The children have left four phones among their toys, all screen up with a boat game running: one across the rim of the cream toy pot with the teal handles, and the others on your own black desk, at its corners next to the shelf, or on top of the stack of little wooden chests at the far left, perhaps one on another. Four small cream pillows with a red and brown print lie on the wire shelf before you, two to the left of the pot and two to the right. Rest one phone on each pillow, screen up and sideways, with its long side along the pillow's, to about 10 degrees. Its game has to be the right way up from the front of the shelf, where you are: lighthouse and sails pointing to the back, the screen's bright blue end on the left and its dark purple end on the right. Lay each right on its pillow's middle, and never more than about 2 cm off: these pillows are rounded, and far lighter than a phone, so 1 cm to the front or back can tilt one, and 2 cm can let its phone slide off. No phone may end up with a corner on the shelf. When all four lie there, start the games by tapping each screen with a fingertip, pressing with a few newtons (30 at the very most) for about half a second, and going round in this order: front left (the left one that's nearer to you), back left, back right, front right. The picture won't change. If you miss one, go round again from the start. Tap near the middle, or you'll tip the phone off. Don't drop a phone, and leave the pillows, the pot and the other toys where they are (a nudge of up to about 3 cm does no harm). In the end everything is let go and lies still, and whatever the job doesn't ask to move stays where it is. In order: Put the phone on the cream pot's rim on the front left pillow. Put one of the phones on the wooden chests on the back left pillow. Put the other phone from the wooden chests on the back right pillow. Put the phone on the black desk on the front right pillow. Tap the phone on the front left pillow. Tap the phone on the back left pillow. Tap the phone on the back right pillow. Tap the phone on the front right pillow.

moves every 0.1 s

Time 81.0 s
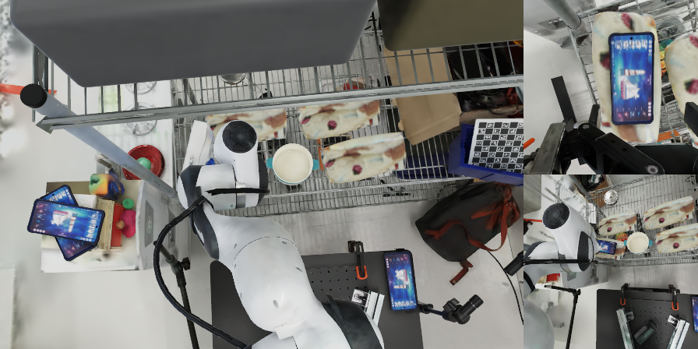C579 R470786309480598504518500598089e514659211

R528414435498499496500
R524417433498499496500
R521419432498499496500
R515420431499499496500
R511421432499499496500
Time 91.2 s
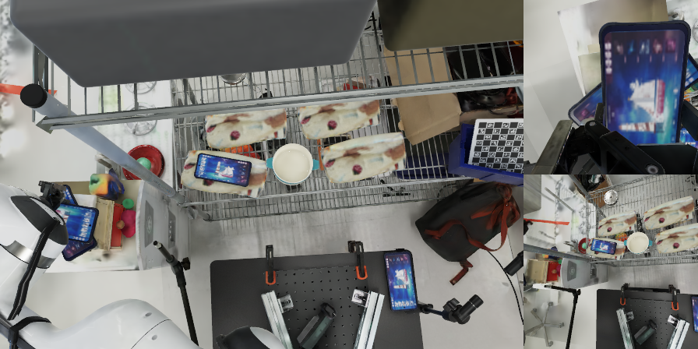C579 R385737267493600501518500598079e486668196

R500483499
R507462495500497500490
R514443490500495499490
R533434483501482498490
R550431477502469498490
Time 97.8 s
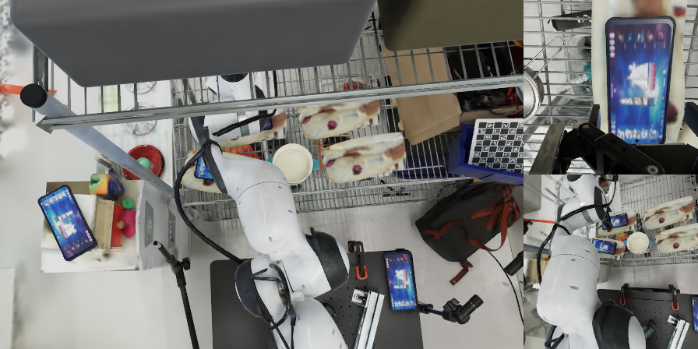C579 R481807352501600503515503401089e512705239

R496426434
R498430423498502499500
R500434415499503499500
R501438411500503499500
R503440408500503500500
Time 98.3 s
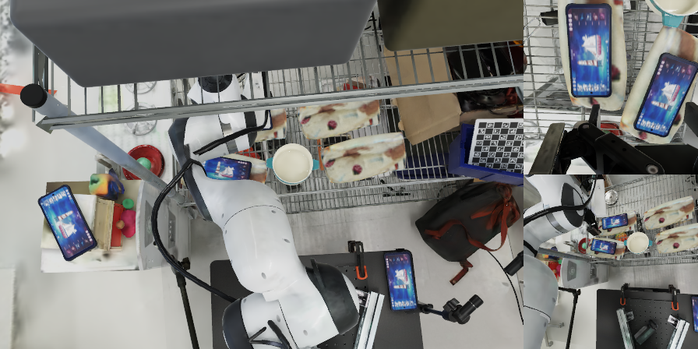C579 R476778330503600501517500401089e510672223

R504441408500503500500e529417426
R506441408501504501500
R507440410501504501500
R506439410501503502500
R505439410500503502500
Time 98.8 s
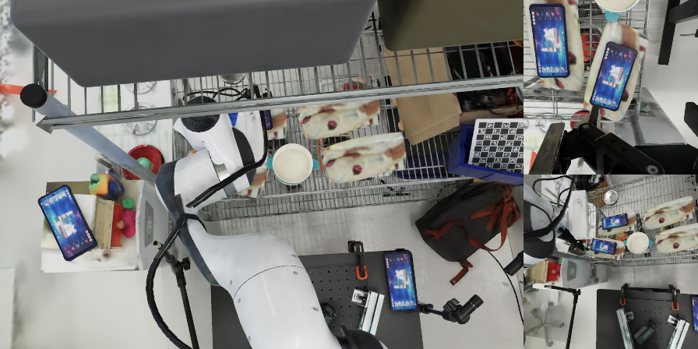C579 R474755304504600501516500401089e519650200

R504438410500503502500
R503438412499503502500
R499438415500503502500
R494439418500502501500
R483441424500503501500
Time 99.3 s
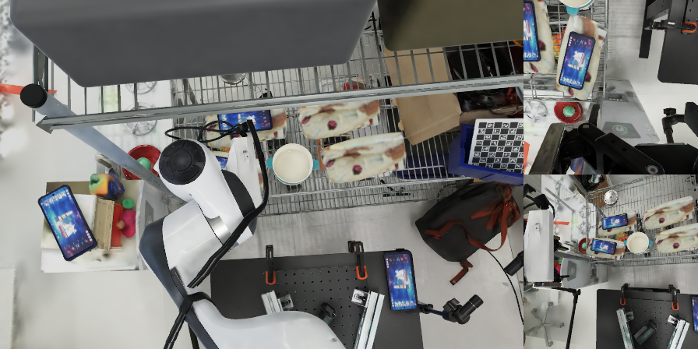C579 R472732280504600500516499401089e532640180

R472443429499504501500
R456451442499511501500
R443457453499518500500
R429468469499527500500
R418477479498533500500
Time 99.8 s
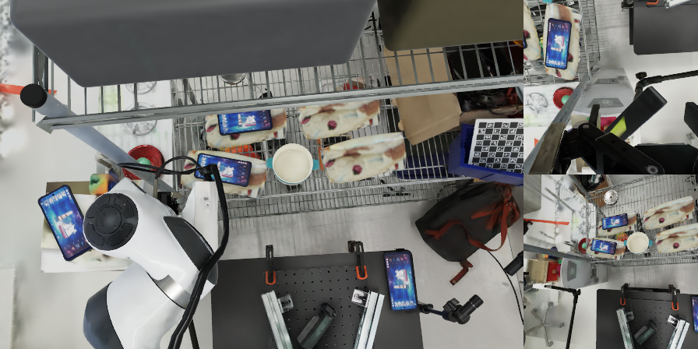C579 R454710257504600501499501400089e535639172

R410489491497537500500
R405499499496539500500
R403511506496539500500
R403519511496539500500
R406530514495539500500
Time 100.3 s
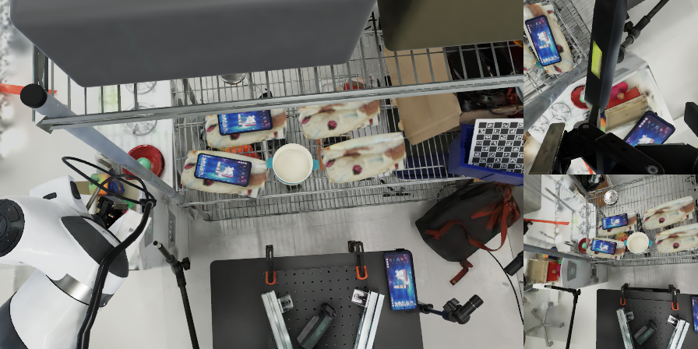C579 R425709256504600500459502409089e518643182

R409537516495540500500
R415547518496540500500
R419554520497540499500
R430559519497534499500e437571540
R438562518497528500500e444573535
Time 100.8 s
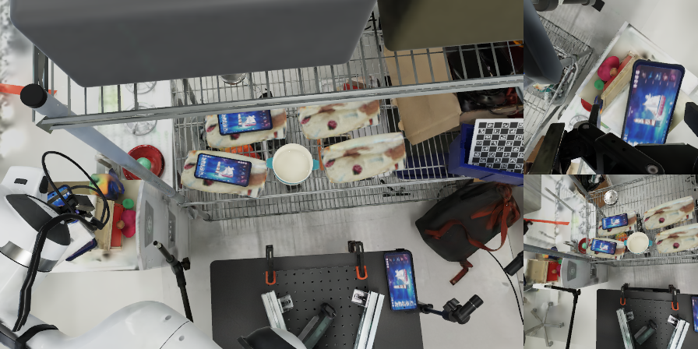C579 R398725263505600497422502437089e494661197

R452556515498518500500
R465548513498511501500
R477532507499506501500
R484519502499504501500
R489508499499503502500
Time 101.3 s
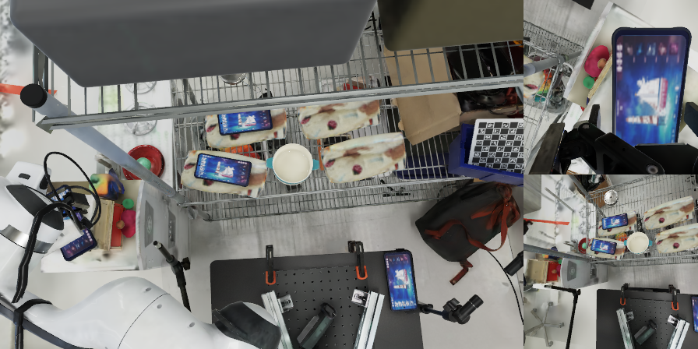C579 R387743267506600494414502448089e483677204

R491502497499503502500
R493501496499503502500
R494501496499503501500
R494503495
R494503495
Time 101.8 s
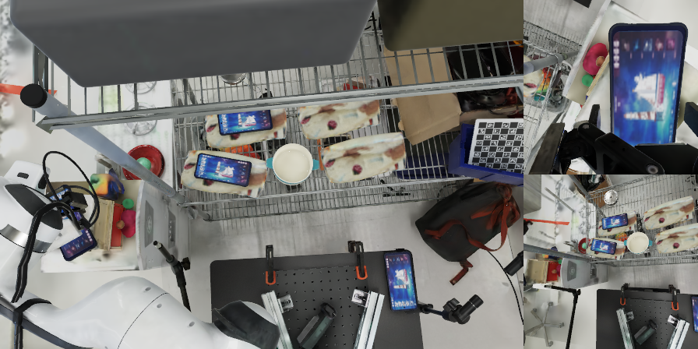C579 R386743268505600495414501449089e483678204

R495504495
R496503496
R498502497
R499500498
hold
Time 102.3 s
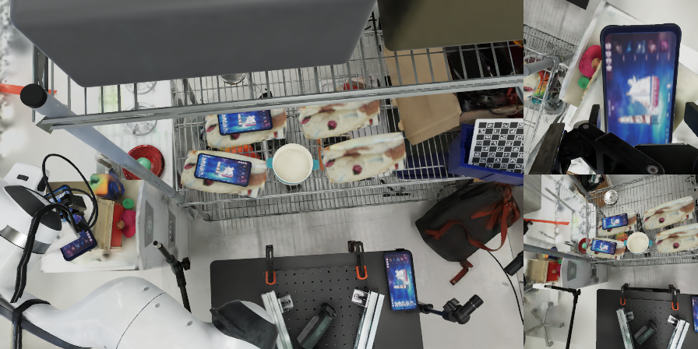C579 R384744267504600494413501451089e482679204

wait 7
R501504501
R501509501
R500513500
R500516500
R499516500
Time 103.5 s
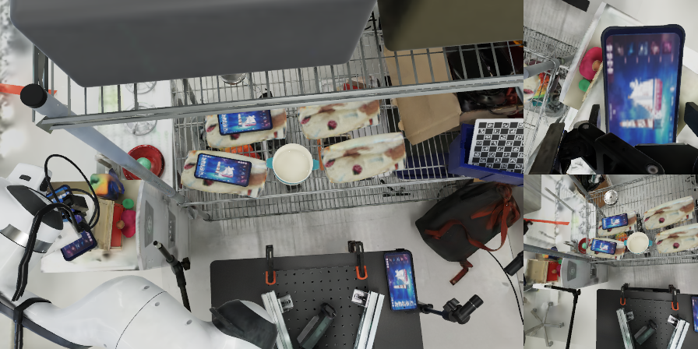C579 R385746267505600493413501451089e482679204

R498514501
R497508502
R497504502
R497502502
R497501502
R497501502
R497501502
R497501502
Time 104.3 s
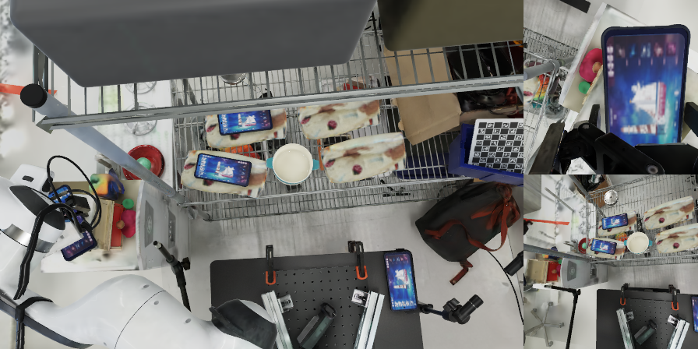C579 R385748266506600492413501451089e482680205

R497501502
R498502501
hold
hold
R502499499
